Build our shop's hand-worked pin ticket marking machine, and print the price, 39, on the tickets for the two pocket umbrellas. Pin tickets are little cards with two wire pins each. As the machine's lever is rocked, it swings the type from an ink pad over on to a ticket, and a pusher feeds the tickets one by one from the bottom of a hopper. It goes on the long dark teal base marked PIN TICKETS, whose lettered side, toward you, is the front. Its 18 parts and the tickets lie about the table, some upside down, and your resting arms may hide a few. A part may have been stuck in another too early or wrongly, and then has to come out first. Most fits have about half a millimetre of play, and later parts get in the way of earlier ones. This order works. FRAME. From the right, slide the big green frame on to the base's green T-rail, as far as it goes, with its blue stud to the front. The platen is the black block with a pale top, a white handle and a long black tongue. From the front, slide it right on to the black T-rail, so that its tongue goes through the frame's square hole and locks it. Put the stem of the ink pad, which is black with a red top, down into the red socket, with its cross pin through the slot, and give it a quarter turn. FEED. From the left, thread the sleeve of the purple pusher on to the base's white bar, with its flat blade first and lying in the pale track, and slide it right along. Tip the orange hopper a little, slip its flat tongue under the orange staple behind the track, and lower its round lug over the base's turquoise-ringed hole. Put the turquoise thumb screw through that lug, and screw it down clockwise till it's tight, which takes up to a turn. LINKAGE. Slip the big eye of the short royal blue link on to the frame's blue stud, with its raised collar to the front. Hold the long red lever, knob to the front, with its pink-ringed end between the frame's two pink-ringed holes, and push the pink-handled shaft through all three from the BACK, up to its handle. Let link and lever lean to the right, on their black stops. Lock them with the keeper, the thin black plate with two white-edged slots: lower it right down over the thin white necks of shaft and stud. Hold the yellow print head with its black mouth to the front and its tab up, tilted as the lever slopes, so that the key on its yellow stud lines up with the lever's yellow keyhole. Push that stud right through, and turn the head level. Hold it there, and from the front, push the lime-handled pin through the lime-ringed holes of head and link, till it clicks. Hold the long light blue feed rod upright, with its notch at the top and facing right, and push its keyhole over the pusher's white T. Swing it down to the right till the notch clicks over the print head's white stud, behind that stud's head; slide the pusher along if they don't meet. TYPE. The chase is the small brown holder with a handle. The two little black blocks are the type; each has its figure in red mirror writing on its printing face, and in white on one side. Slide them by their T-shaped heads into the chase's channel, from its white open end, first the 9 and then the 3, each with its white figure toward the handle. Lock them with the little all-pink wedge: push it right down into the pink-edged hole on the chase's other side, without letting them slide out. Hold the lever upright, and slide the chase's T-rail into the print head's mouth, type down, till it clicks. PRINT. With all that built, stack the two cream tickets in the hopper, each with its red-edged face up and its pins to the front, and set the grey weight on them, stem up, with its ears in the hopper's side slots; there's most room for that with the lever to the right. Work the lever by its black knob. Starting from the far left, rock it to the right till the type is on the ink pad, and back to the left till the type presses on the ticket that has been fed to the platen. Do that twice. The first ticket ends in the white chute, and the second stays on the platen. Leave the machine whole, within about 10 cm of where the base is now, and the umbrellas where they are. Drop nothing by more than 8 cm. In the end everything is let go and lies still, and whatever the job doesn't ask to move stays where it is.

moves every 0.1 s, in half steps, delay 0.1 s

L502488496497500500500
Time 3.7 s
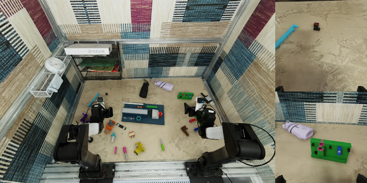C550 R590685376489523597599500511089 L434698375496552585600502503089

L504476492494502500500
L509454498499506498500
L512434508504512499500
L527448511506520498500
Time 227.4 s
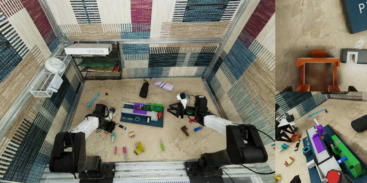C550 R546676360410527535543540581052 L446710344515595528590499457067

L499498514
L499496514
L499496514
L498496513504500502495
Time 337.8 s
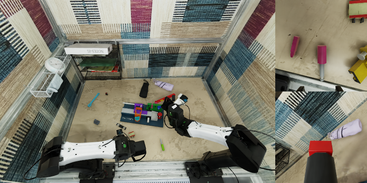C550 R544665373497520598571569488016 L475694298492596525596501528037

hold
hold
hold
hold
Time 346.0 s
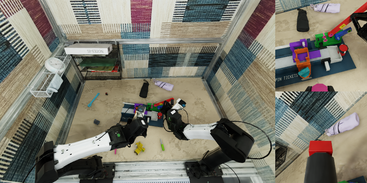C550 R544676372497518598570570489016 L501664336533553578592501461018

L519472507515502487500
L516472507512500487500
L515476506511500488500
L514476504509500489500
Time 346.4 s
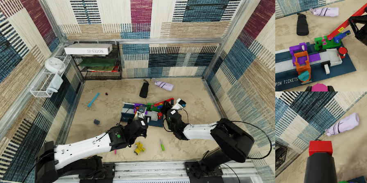C550 R544676372497518598570571489016 L502663337534550579592502460018

L514480504507500489500
L511482504505500490500
L507488502505500493500
L504494502
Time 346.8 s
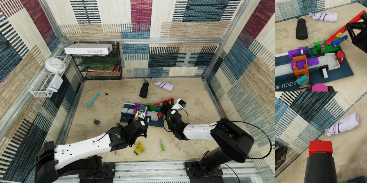C550 R544676372497518598570571489016 L504661337536547581592499460018

hold
hold
hold
hold
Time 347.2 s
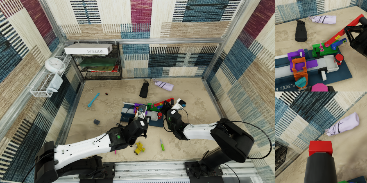C550 R544676372497518598570571489016 L504660337536545581592499460018

hold
R500500500496500501500
R501502502493502501500
R501500502494502502500
R500492503
R498490501
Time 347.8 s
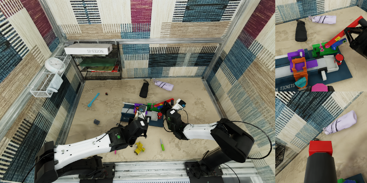C550 R544677372497521598569571487016 L504660337536545581592499460018

R498490501
R498490501
R498490501
R498490501
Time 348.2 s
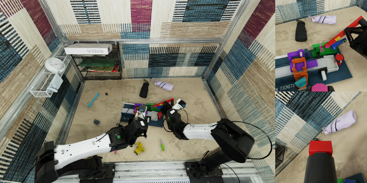C550 R544677372498522598569571486016 L504660337536545581592499460018

R498490501
R498492501
R497492503
R497492503
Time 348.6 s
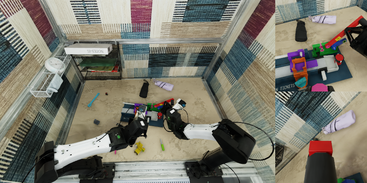C550 R544677372498523597570570485016 L504660337536545581592499460018

R497492503
R497492503
R498492501
R498494501
R498494501
R500494500
R500494500
R500496500
R500496500
hold
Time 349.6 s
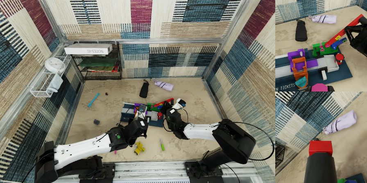C550 R544676372497522598569571486016 L504660337536546581592499460018

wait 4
R497502500
R494504500
R493506501
R494508502
R494508502
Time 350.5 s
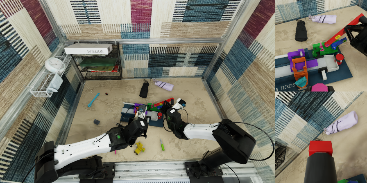C550 R543676372497521598569571487016 L504660337536546581592499460018

R494510502
R496512501
R496514501
R500514503
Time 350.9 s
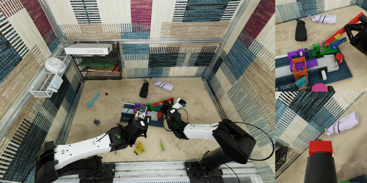C550 R543675373497520598568572487016 L504660337536546581592499460018

R502512506
R504510507
R506510508499504498500
R504510507
R504512505
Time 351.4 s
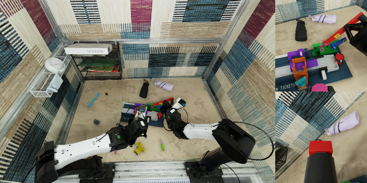C550 R543675373497520598568572488016 L504660337536546581592499460018

R500512506
R497514505
R494516505
R493518504
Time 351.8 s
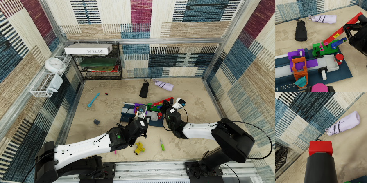C550 R543676374497520598568572487016 L504660337536546581592499460018

R494518502
R491516502
R490518501
R490520501
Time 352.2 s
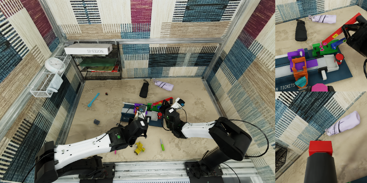C550 R542676374498519598568572487016 L504660337536546581592499460018

R490522501
R490524501
R489526499
R489528499495500497500
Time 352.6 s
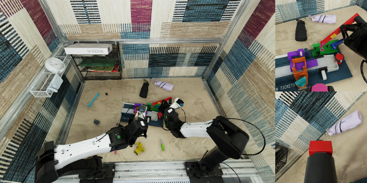C550 R540676375498518598568573488016 L504660337536546581592499460018

R490530498495500497500
R490532498493500495500
R492532496493500495500
R495532497492500494500
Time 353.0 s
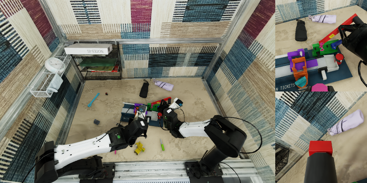C550 R539676375498517598567573488016 L504660337536546581592499460018

R496532495492500494500
R496532495492500494500
R497532497492500494500
R497532497492500494500
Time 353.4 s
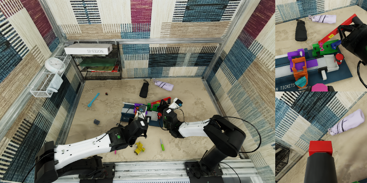C550 R539676375498517599567574489016 L504661337536546581592499460018

R499530496491500492500
R500530494491498492500
R500528494491498492500
R500528494491498492500
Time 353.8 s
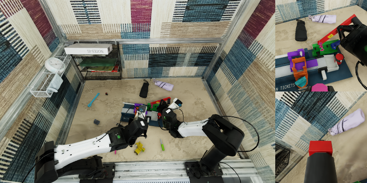C550 R539676375499517599566574488016 L504661337536546581592499460018

R500528494491498492500
R500526494492498491500
R500522494492498491500
R502522496492498491500
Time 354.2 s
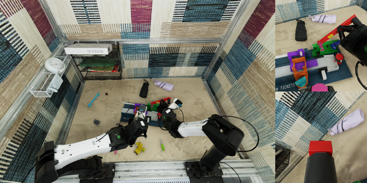C550 R539677375499517599565575488016 L504661337536546581592499460018

R502522496492498491500
R502522496492498491500
R502522496492498491500
R502520496492498491500
R502520496494498492500
R502520496494498492500
R502520496494498492500
R502520496494498492500
R502520496494498492500
R506510495495498494500
R512502495496498495500
R518500493494498492500
R523500491494498492500
R523502491494498492500
R526500491496500493500
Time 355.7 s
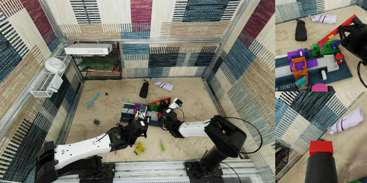C550 R539676374497519598567573488016 L504661337536546581592499460018

R528500490496500493500
R526500491496500493500
R529496491496502493500
R530492493498502494500
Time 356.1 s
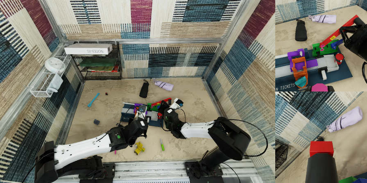C550 R540680372496525597571569485016 L504661337536546581592499460018

R524466501508504504500
R523466502510506505500
R523466499511506504500
R523466499511508504500
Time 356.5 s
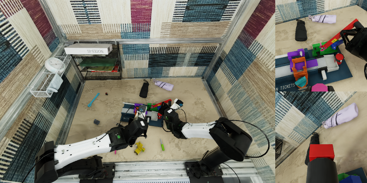C550 R541680372494526596571569486016 L504661337536546581592499460018

R523466499511508504500
R524466501511508504500
R521468500510506505500
R520468502510508505500
R520468502510508505500
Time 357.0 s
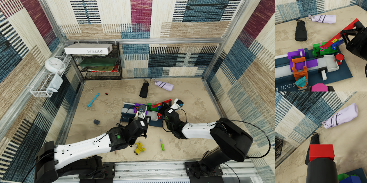C550 R541680372494526596571569486016 L504661337536546581592499460018

R520468502511508504500
R520468502511508504500
R520468502511508504500
R520468502511508504500
R520468502511508504500
R520468502511508504500
R520468502511508504500
R514478501505504503500
R510486499501500502500
R506492498498498501500
R506494498
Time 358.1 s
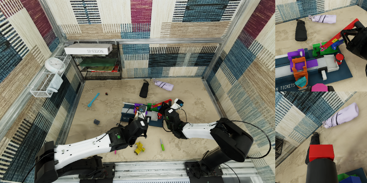C550 R541680372493527596571569486016 L504661337536546581592499460018

R512488498
R518484500500500503500
R521478500
R524472501504502505500
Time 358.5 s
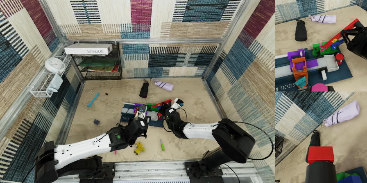C550 R541680372490528595572569487016 L504661337536546581592499460018

R524472501505506503500
R524474503507508505500
R524474503508510504500
R525472505508510504500
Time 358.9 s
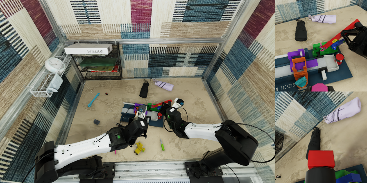C550 R540680372488530595572568488016 L504661337536546581592499460018

R525472505510510505500
R525472505508510504500
R525474505508510504500
R524472506508512504500
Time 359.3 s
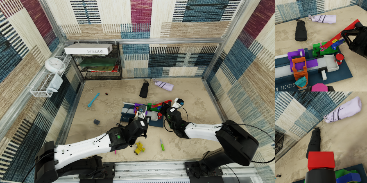C550 R540680371487530594572568488016 L504661337536546581592499460018

R524472506510512505500
R524472506510512505500
R524472506510512505500
R524472506510512505500
R524474506510512505500
R524474506510512502500
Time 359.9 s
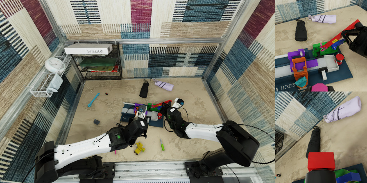C550 R541680371487531594572568488016 L504661337536546581592499460018

R524474506510512502500
R524476506508512504500
R522476508508512504500
R522474508510512502500
R514484504504504502500
R508492501498500501500
R504500499496496501500
R506496500496496501500
R508490504497496503500
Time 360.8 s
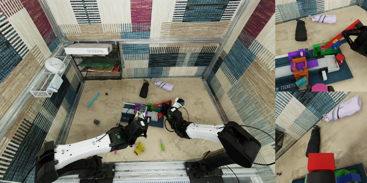C550 R541680371485532593572568488016 L504661337536546581592499460018

R511488504495496504500
R514484504
R514478507498500504500
R515472508501502504500
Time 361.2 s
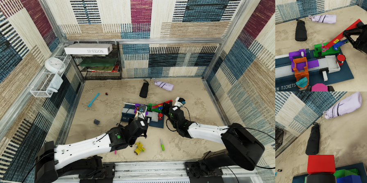C550 R542680371481535592572569488016 L504661337536546581592499460018

R513474510502502506500
R510474512504504505500
R508474512507504505500
R508472512507506505500
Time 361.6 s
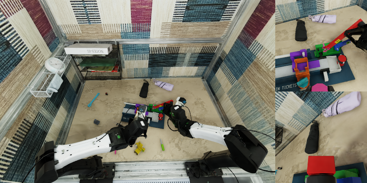C550 R543680370480537591572569488016 L504661337536546581592499460018

R508472512507506505500
R508474512507506505500
R508472512507506505500
R508474512507506505500
R508472512507506505500
R508472512507506505500
R508472512507506505500
R508474512507506505500
R508472512507506505500
R505484506504504502500
R504496499500502500500
R506494498
R506490498
R509488498
R509486498501504502500
R509484498503506503500
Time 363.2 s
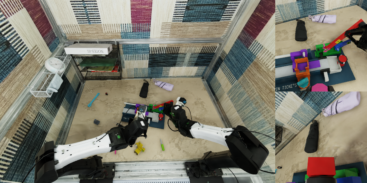C550 R543679370480538590572568487016 L504661337536546581592499460018

R508482501503506503500
R508480501505506503500
R507482502505506503500
R505482503505506503500
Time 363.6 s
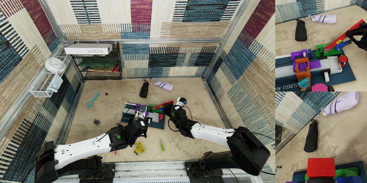C550 R543679369480539590572568486016 L504661337536546581592499460018

R507482505505506503500
R510480505505508503500
R512478508507508502500
R515478511507508502500
R516476513507510502500
R516476513507510502500
R513476512507510502500
R510478512508510504500
R506480513508510504500
R503482513508508504500
R500486513507508502500
R499488514507508502500
R496490514507508502500
R494492515507508502500
R492494515505508503500
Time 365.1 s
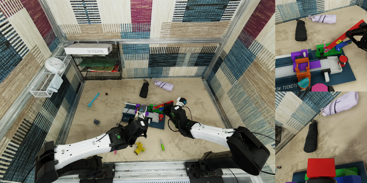C550 R543680369481539590572568486016 L504661337536546581592499460018

R489496515505508503500
R487496516505506503500
R487496516505506503500
R487496516504506505500
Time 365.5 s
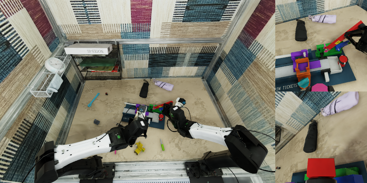C550 R542681369482538591572568486016 L504661337536546581592499460018

R487496516504506505500
R484496516504506505500
R487494516505506506500
R492492515505506506500
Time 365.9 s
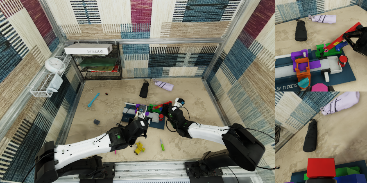C550 R541682370482539590573567486016 L504661337536546581592499460018

R493490514505506506500
R493490514505506506500
R493490514505506506500
R493490514505506506500
R495488512505504506500
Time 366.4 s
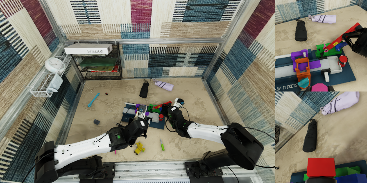C550 R541682370483538591572567485016 L504661337536546581592499460018

R493488511504502505500
R494490508
R494488508
R492488506
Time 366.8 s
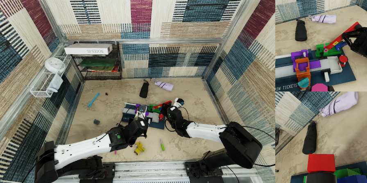C550 R541682371485538591572568484016 L504661337536546581592499460018

R494490505
R493490504
R493490504
R493490504
R493490504
R493490504
R493490504
R496490501505500503500
R499488498507504502500
R497488497508504504500
R496488495508502504500
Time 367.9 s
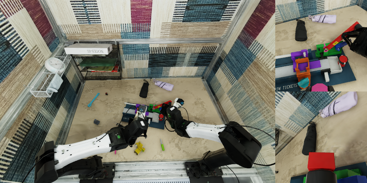C550 R541682371486537592572567484016 L504661337536546581592499460018

R497488497507500505500
R496488498507500505500
R497488497507500505500
R497488497507500505500
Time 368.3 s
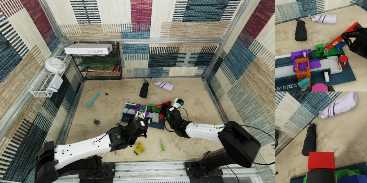C550 R541682370487536592572567483016 L504661337536546581592499460018

R499488498507498505500
R499488498505500506500
R497488500504500505500
R496488501504498505500
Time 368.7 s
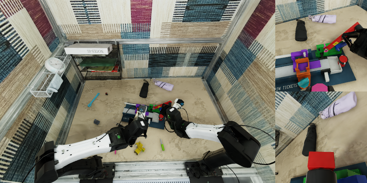C550 R541682370487536593572568484016 L504661337536546581592499460018

R498488501504500505500
R498488501
R496488501
R498488501
